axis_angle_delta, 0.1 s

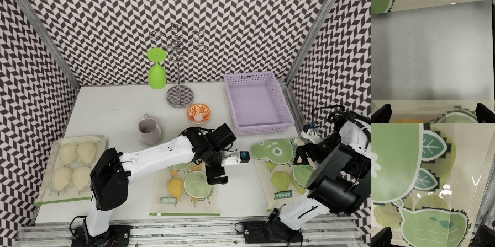R 220 -466 108, -1 15 -99, 9 -98 -15, 94. L 196 -138 120, -2 -42 -91, -100 3 0, 94. Camera -88 -14 861, 55 0 -83, -2 -100 -2

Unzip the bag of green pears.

right position: 0.0 0.0 0.0; rotation: 0.99 0.10 -0.04 0.1
left position: -0.1 0.2 -1.0; rotation: 0.91 -0.08 0.41 0.3
